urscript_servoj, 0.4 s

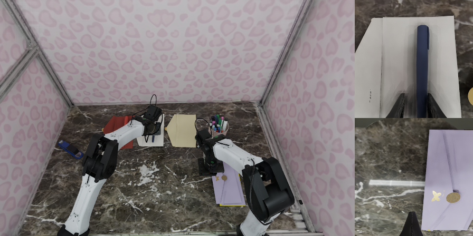R joints 22 96 62 -55 0 21, 267 -198 63, 0 -1 -100, 2 -100 1, 0. L joints -27 143 115 -32 -15 -22, 547 70 16, 53 0 -85, -1 -100 -1, 31. Camera -106 -57 917, 63 -1 -78, -2 -100 0
servoj([0.3811, 1.6840, 1.0864, -0.9673, 0.0032, 0.3670]) # right
rq_move(255) # right
servoj([-0.4742, 2.5029, 2.0117, -0.5646, -0.2540, -0.3890]) # left
rq_move(167) # left

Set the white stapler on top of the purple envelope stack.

servoj([0.3822, 1.6835, 1.0857, -0.9790, 0.0035, 0.3682]) # right
servoj([-0.4755, 2.4711, 2.0769, -0.6793, -0.2466, -0.3874]) # left
rq_move(164) # left
